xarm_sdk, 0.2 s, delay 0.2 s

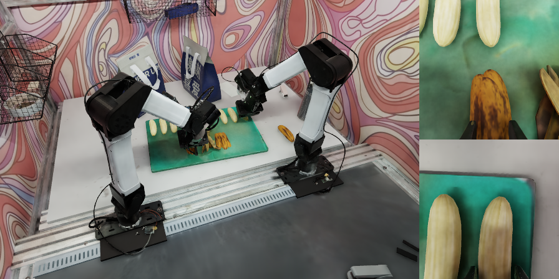R 334 -219 29, 47 -2 -88, -4 -100 0, 34. L 239 46 39, 62 -5 -79, -8 -100 0, 30. Camera -475 210 709, 70 -23 -67, -32 -95 -1
right.set_servo_cartesian([334.3, -219.0, 29.4, -180.0, -28.3, -2.2])
right.set_gripper_position(313)
left.set_servo_cartesian([239.5, 45.7, 38.7, 179.9, -38.2, -4.3])
left.set_gripper_position(274)

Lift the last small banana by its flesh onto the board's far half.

right.set_servo_cartesian([331.0, -216.3, 73.7, -179.9, -28.6, -2.1])
right.set_gripper_position(323)
left.set_servo_cartesian([240.5, 44.0, 74.4, 179.2, -37.7, -3.8])
left.set_gripper_position(280)
